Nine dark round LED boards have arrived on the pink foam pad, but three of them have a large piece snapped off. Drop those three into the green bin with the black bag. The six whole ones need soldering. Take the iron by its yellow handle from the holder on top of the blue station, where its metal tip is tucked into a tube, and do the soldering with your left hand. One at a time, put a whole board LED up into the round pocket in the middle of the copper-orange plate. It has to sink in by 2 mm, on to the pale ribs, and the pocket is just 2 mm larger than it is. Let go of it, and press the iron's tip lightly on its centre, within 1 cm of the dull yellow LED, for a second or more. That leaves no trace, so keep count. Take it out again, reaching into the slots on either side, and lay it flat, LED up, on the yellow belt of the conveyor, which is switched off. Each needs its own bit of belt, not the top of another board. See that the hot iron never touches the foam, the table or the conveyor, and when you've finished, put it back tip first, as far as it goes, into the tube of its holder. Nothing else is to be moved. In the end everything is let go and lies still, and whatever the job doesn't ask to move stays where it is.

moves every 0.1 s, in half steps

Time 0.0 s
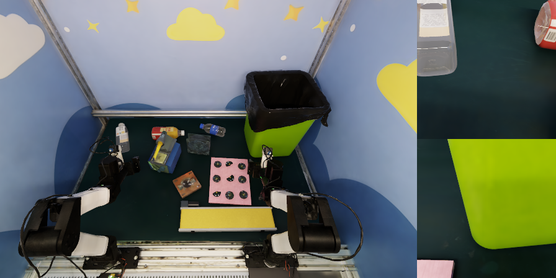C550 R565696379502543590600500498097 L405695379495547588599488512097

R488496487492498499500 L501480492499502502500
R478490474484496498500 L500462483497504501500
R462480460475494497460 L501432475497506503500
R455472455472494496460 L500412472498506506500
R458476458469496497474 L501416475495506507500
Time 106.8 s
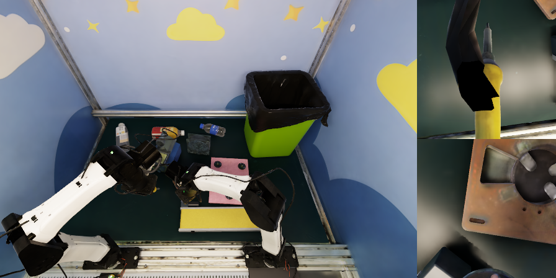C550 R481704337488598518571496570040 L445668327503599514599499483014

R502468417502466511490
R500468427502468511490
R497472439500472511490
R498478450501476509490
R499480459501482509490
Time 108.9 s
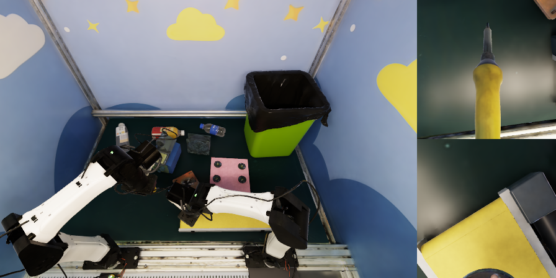C550 R482699316479597514550499586040 L445668327503599514599499483014

hold
hold
hold
R500514500
R501528498
R501538498
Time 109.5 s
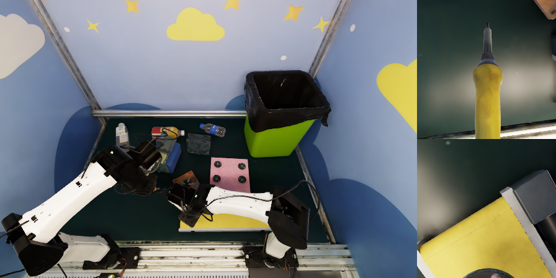C550 R483701315479597513550499587039 L445668327503599514599499483014

R499538497
R496534500
R495532502
R497530503
R497530501
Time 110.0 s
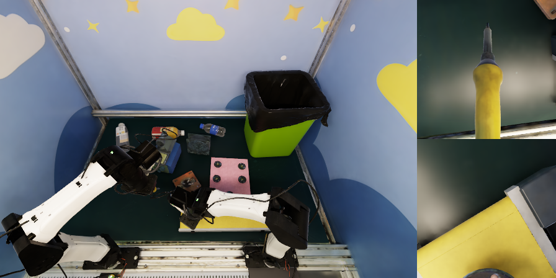C550 R483705315477596514550499587039 L445668327503599514599499483014

R499534502
R500536500
R500536500
R500530500500502496515
R500524500500502496515
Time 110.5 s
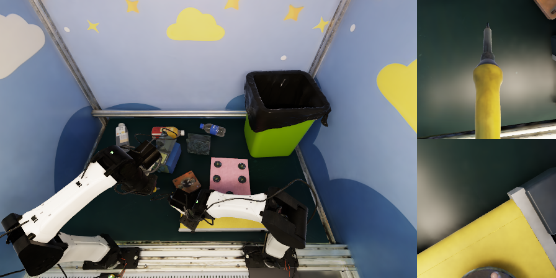C550 R483708315477596514549499587042 L445668327503599514599499483014

R502520501500502496511
R504520501
R504520501498502495500
R504520501498502495500
R504516501
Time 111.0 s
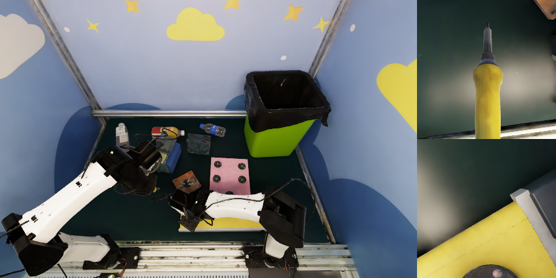C550 R482710315477596514549499587053 L445668327503599514599499483014

R504510501
R501504503
hold
hold
hold
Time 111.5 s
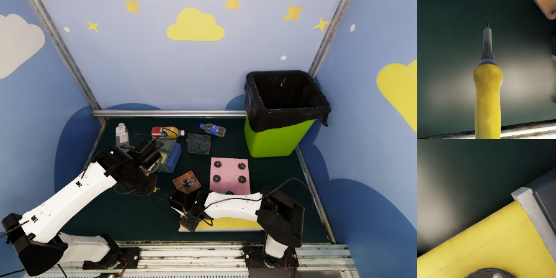C550 R483711315478597513549499587053 L445668327503599514599499483014

R502478501
R500456500
R512426507500504500500
R518398513501510503500
R543406527502524505500
R567430536503536503500
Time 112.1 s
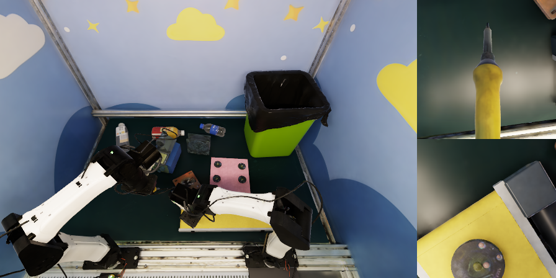C550 R485700317478596515554500584053 L445668327503599514599499483014

R560462527500530500500
R569484526501532498500
R577494529501536496500
R571492527501532498500
R570484535504536500500
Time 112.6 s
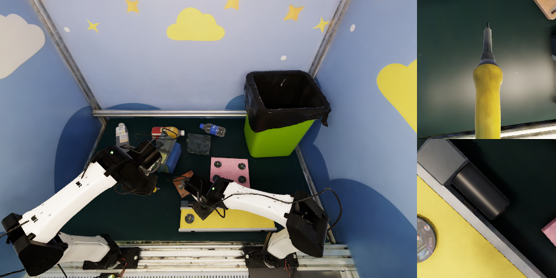C550 R498698323482597518571500571053 L445668327503599514599499483014

R571484538504536501500
R565488531504532500500
R571488533504534500500
R575488533504536500500
R565488527503530499500
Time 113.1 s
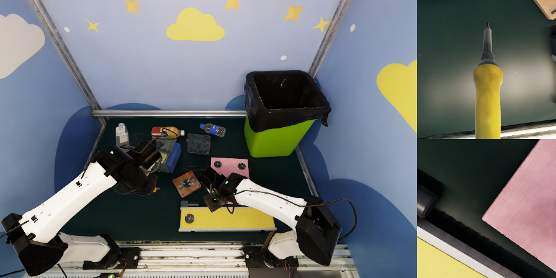C550 R510698330486596523585500553053 L445668327503599514599499483014

R571490531504534500500
R570492531504534500500
R565494527503530499500
R557500526504530500500
R546506520504526500500
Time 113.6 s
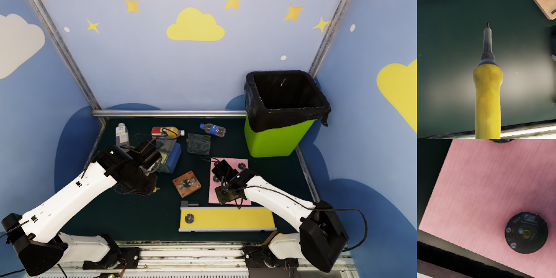C550 R521699336491596525594499535053 L445668327503599514599499483014

R541512516504524500500
R530504518506520500500
R517502517507512503500
R511504515507506503500
R510508512507504503500
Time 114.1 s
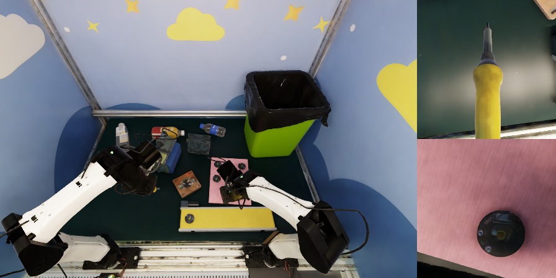C550 R526703337494597525596499526053 L445668327503599514599499483014

R507508509506502500500
R505506510506502500500
R505506510506500500500
R507506511
R507504509
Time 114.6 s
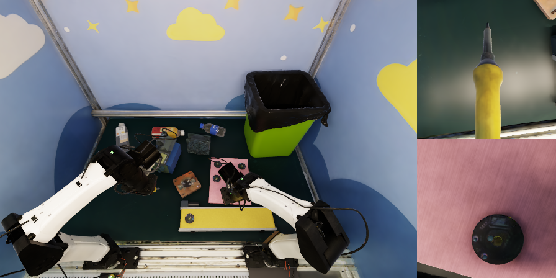C550 R527705337493596527597500525053 L445668327503599514599499483014

R505500508
R503498508
R504498506
R505498504
R505498504
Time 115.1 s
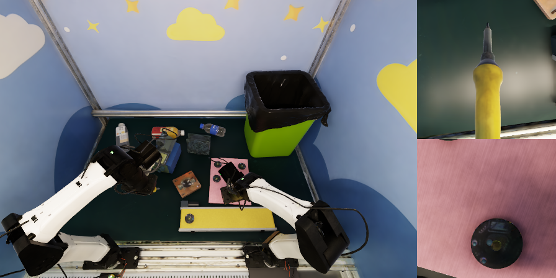C550 R527705338493596527597500525053 L445668327503599514599499483014

R506498502
R504498501
hold
hold
hold
R499510508
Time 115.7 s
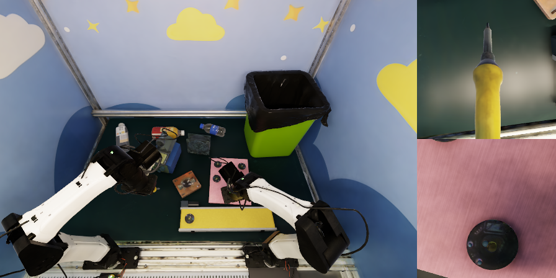C550 R527705338494596528597498526053 L445668327503599514599499483014

R499522515
R499536519
R497540518
R495534519
R491526518
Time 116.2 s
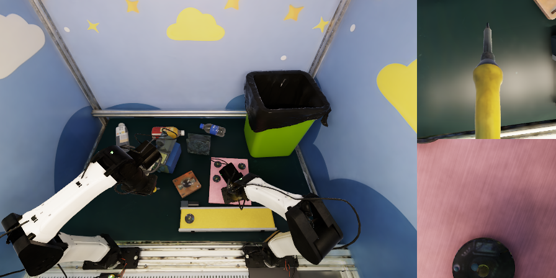C550 R528712341495596527597497525053 L445668327503599514599499483014

R490516515
R490516509
R492516505
R495520502
R496522500
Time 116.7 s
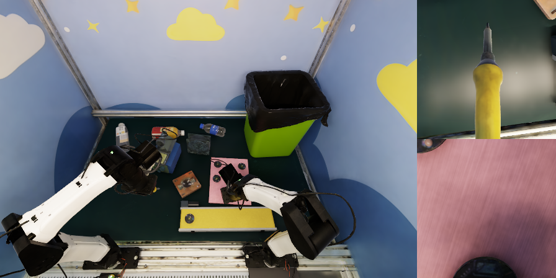C550 R528715342495596529597498525053 L445668327503599514599499483014

R495520502
R495514502
R495508502
R495506502
R496506500
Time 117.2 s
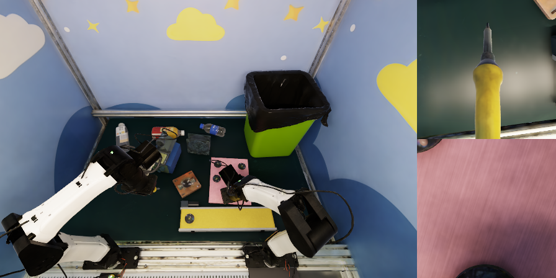C550 R528716343495595529597498526053 L445668327503599514599499483014

R496506499
R496506499
R496506499
R496504499
R496504499497500501478
R496504499497500501478
R501504498498500499487
